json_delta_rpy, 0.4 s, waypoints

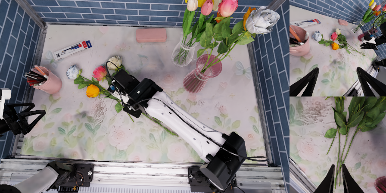R 281 33 109, 7 16 -98, 90 -43 -1, 18. L 236 380 196, 59 -59 -54, -35 -80 49, 92. Camera 146 -9 747, 26 0 -96, 3 -100 1

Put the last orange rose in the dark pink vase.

{"right": {"position": {"x": 10.8, "y": 21.8, "z": -97.3}, "rotation": {"roll": -1.2, "pitch": -0.1, "yaw": -2.2}, "grip": 0.18}, "left": {"position": {"x": 0.2, "y": 0.2, "z": 0.2}}}
